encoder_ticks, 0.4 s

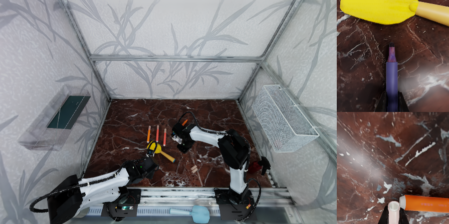R joints 44 114 77 -51 0 -2, 268 -52 13, 2 2 -100, 71 -70 0, 14. L joints -55 57 18 -29 -17 -34, 150 172 14, 44 -13 -89, -30 -95 -1, 14. Camera -112 59 884, 63 0 -78, 0 -100 1
2547,3349,2928,1469,2049,2023,14,1426,2697,2255,1723,1853,1660,14

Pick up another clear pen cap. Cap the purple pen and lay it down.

2543,3313,3012,1335,2043,2020,0,1407,2617,2369,1505,1872,1632,0
